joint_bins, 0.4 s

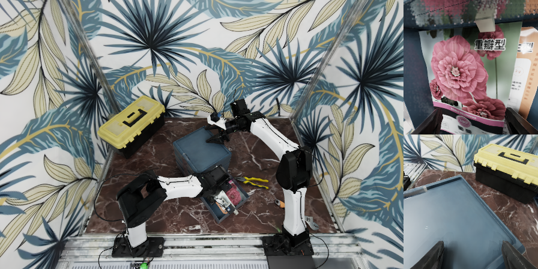R joints 22 122 113 -46 -55 -54, 417 18 236, -3 89 -45, 100 6 5, 71. L joints -57 102 58 -14 3 90, 220 -50 42, 22 -45 -87, -50 72 -49, 72. Camera -114 62 894, 63 -2 -78, -1 -100 1

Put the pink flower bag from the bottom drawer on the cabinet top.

128 127 126 130 129 130 205 126 116 100 168 123 127 188
